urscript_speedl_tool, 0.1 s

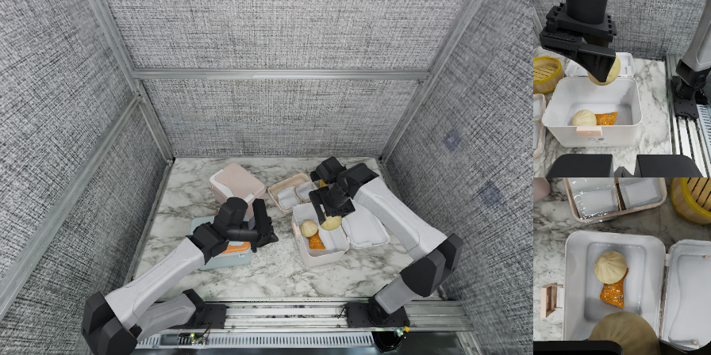R 218 689 377, -5 97 25, 96 -3 29, 70. L 27 682 302, 89 43 16, 18 -2 -98, 0. Camera 900, 0 77 63, 100 0 0

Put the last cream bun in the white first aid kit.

speedl(in_tool([-0.051, -0.020, 0.087, -0.03, -0.01, 0.09]), a=5) # right
rq_move(34) # right
speedl(in_tool([0.000, 0.000, 0.000, 0.00, 0.00, 0.00]), a=5) # left
rq_move(255) # left
